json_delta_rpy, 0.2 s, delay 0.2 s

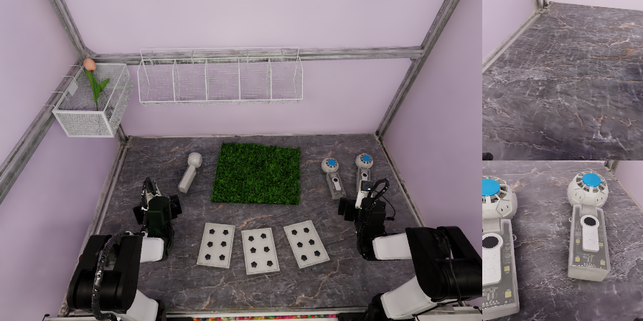R 372 -346 63, 88 -25 -40, -23 -97 11, 93. L 377 353 78, 84 37 -39, 38 -92 -7, 93. Camera -120 67 878, 64 -1 -77, -2 -100 -1

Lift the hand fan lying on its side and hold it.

{"right": {"position": {"x": -16.1, "y": 18.2, "z": 0.8}, "rotation": {"roll": 1.2, "pitch": 6.7, "yaw": 0.9}, "grip": 0.47}, "left": {"position": {"x": 9.1, "y": -11.6, "z": 2.8}, "rotation": {"roll": -0.7, "pitch": 0.7, "yaw": -6.4}, "grip": 0.79}}
